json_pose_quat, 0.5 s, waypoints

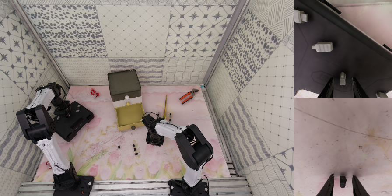R 233 -122 15, -1 1 -100, -17 -99 0, 31. L 378 457 80, 0 -1 -100, 100 3 0, 31. Camera -91 -79 908, 61 2 -79, 4 -100 1
{"right": {"position": [0.233, -0.122, 0.015], "rotation": [0.002, -0.996, 0.085, 0.003], "gripper": 0.031}, "left": {"position": [0.378, 0.457, 0.080], "rotation": [0.002, 0.696, 0.718, -0.003], "gripper": 0.031}}

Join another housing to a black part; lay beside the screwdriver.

{"right": {"position": [0.234, -0.122, 0.015], "rotation": [0.002, -0.996, 0.084, 0.003], "gripper": 0.016}, "left": {"position": [0.378, 0.457, 0.079], "rotation": [0.002, 0.697, 0.717, -0.005], "gripper": 0.016}}
